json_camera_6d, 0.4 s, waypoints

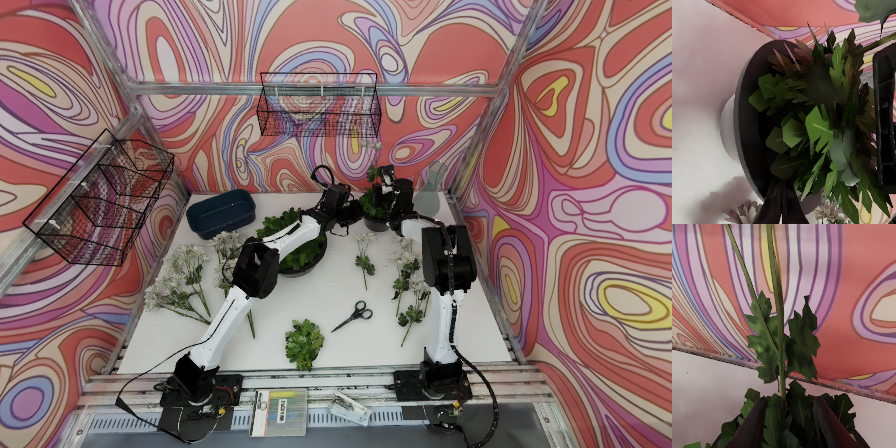R 157 -139 1017, -27 -57 78, 96 -22 16, 31. L 100 -42 1021, 69 -9 72, 64 -39 -66, 3. Camera 857, 1 -64 -77
{"right": {"position": [0.157, -0.139, 1.017], "rotation": [-0.080, -0.790, -0.607, 0.961, -0.223, 0.164], "gripper": 0.031}, "left": {"position": [0.100, -0.042, 1.021], "rotation": [-0.340, -0.916, 0.214, 0.636, -0.392, -0.665], "gripper": 0.003}}

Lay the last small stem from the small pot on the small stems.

{"right": {"position": [0.147, -0.154, 1.037], "rotation": [-0.108, -0.784, -0.611, 0.958, -0.247, 0.148], "gripper": 0.031}, "left": {"position": [0.094, -0.022, 1.036], "rotation": [-0.327, -0.912, 0.249, 0.676, -0.410, -0.613], "gripper": 0.004}}
